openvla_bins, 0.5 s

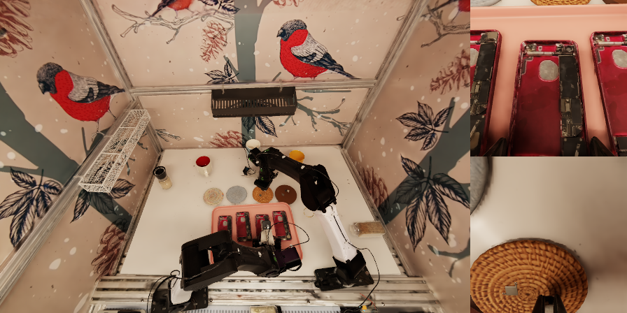R 145 162 972, 5 67 74, 54 -64 54, 8. L 126 354 814, 2 -9 100, 100 -4 -2, 66. Camera 863, -4 -67 -74

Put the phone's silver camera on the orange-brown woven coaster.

128 128 128 128 128 128 11 129 127 128 129 129 127 70
